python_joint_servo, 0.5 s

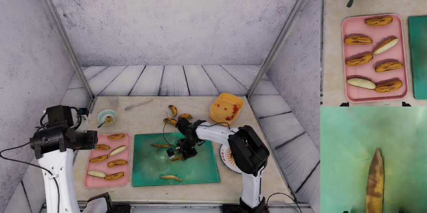R joints 38 114 76 -49 -14 -76, 270 -49 31, -10 23 -97, 92 40 0, 39. L joints 18 62 84 -84 9 17, 206 348 305, 50 0 -87, 1 -100 0, 45. Camera -133 63 888, 66 1 -75, 0 -100 -1
right.servo_j([0.655, 1.993, 1.321, -0.848, -0.242, -1.325])
right.gripper.move(0.039)
left.servo_j([0.318, 1.078, 1.472, -1.474, 0.154, 0.289])
left.gripper.move(0.045)

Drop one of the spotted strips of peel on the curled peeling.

right.servo_j([0.655, 1.997, 1.302, -0.819, -0.237, -1.308])
right.gripper.move(0.040)
